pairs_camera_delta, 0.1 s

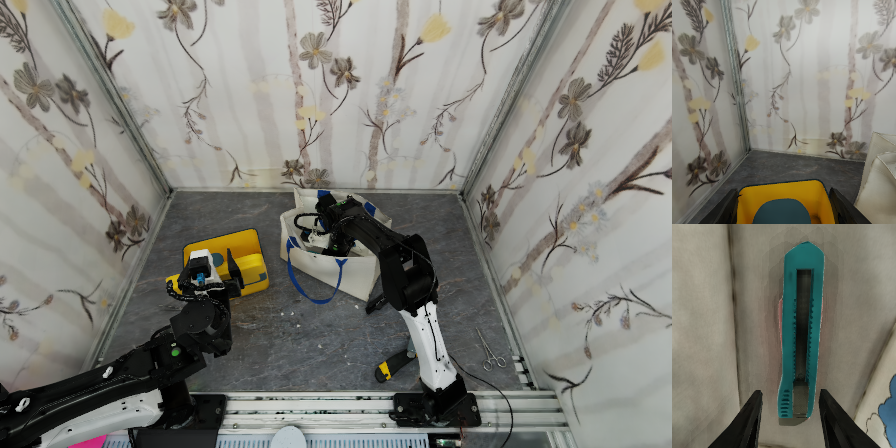R -2 115 980, -10 60 80, 40 -71 58, 44. L -270 75 682, -28 -77 57, 96 -17 23, 72. Camera 891, 2 -63 -78

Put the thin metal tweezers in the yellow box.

R: position x=+7 y=-40 z=-51 rotation rx=+5.6 ry=-1.2 rz=-2.1 grip=+1 | L: position x=-9 y=-5 z=-3 rotation rx=-5.5 ry=+3.2 rz=+1.4 grip=+1
